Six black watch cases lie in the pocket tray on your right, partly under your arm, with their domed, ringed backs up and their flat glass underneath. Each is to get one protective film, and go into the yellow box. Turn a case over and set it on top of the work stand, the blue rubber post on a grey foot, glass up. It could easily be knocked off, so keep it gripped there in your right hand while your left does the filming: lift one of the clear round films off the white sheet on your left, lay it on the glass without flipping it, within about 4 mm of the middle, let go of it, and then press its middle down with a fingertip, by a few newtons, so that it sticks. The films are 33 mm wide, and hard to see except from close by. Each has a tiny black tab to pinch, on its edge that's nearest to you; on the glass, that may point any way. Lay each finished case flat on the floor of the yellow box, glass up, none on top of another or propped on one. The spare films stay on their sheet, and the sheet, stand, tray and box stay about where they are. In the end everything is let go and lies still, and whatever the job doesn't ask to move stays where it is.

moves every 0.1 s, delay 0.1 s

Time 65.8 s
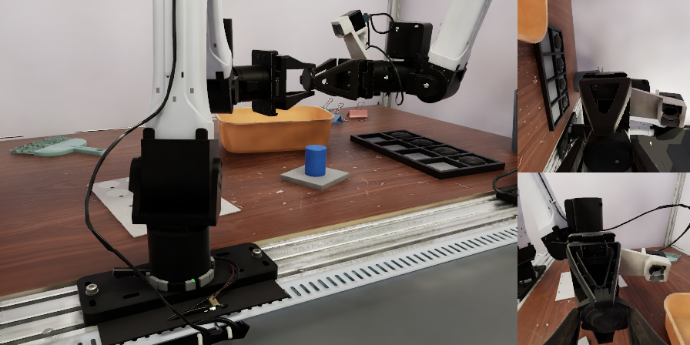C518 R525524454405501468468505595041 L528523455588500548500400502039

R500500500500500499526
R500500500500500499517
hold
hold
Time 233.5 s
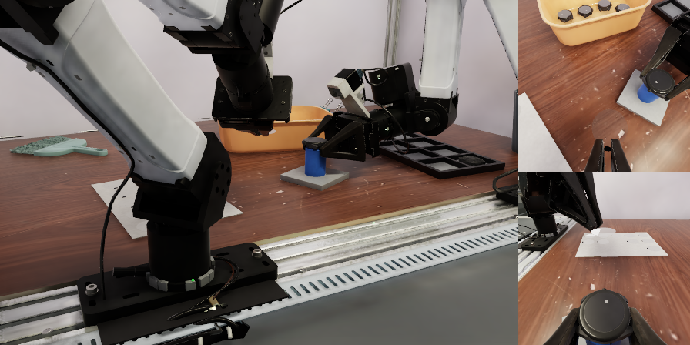C518 R527550438414516451451502587040 L507538424517565574598498479007

L544479522502527501500
L539484528504526500500
L534487529506523499500
L527484531508519497500
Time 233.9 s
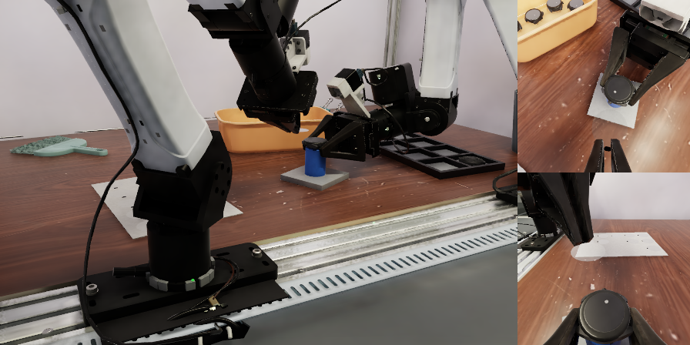C518 R527550438414516451451502587040 L519539428532571562589499455007

L522481528509515497500
L517483523510511496500
L512487518509507497500
L509492516508505497500
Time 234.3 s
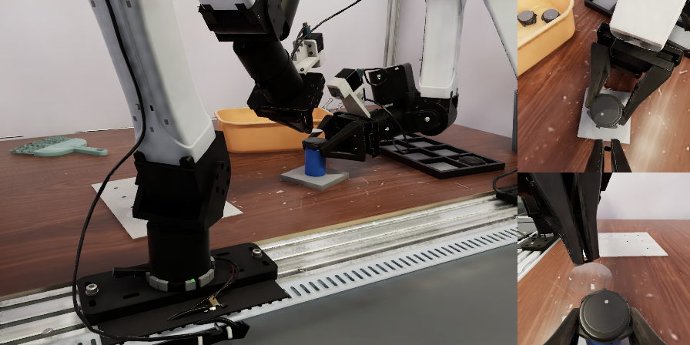C518 R527550438414516451451502587040 L524540433541570558582498443007

L506495514507503498500
L505498513506502498500
L504499512506502498500
L503502511505501499500
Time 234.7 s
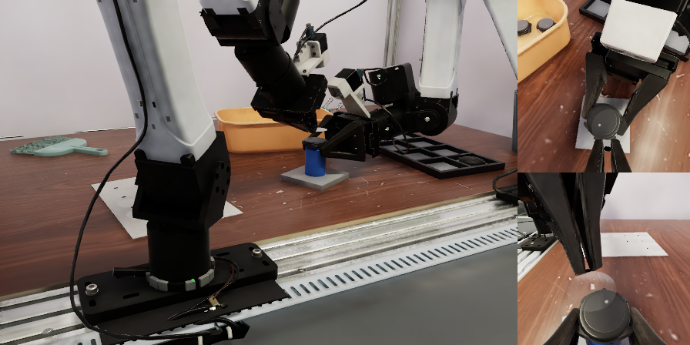C518 R527550438414516451451502587040 L526540435544568558580498440007

L502501510505501499500
L501497509505501499500
L501495509505500499500
L501494509505500499500
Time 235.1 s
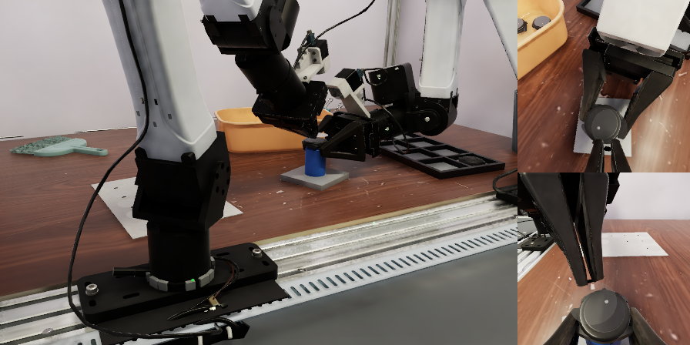C518 R527550438414516451451502587040 L526542435545568558579499439007

L501494508504500499500
L501495507504500499500
L500496506503500499500
L500497505
